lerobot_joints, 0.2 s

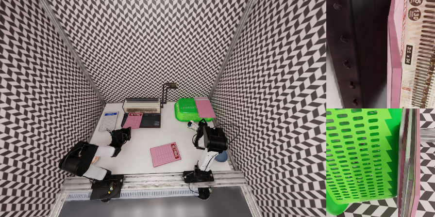R joints -12 103 19 74 12 -89, 384 -424 100, 90 -41 -17, 16 -5 99, 35. L joints -20 88 18 49 -6 -95, 359 197 85, 91 -21 -37, 37 -3 93, 2. Camera -126 -61 883, 65 -3 -76, -5 -100 0
{"right_j1.pos": -12.3, "right_j2.pos": 103.1, "right_j3.pos": 19.3, "right_j4.pos": 74.4, "right_j5.pos": 12.0, "right_j6.pos": -89.0, "right_grip.pos": 39, "left_j1.pos": -19.6, "left_j2.pos": 87.9, "left_j3.pos": 17.7, "left_j4.pos": 49.0, "left_j5.pos": -6.0, "left_j6.pos": -95.2, "left_grip.pos": 3}

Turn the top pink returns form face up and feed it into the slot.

{"right_j1.pos": -11.7, "right_j2.pos": 107.9, "right_j3.pos": 22.6, "right_j4.pos": 82.6, "right_j5.pos": 11.4, "right_j6.pos": -90.1, "right_grip.pos": 40, "left_j1.pos": -25.8, "left_j2.pos": 65.3, "left_j3.pos": 15.0, "left_j4.pos": 27.5, "left_j5.pos": -9.7, "left_j6.pos": -97.1, "left_grip.pos": 0}
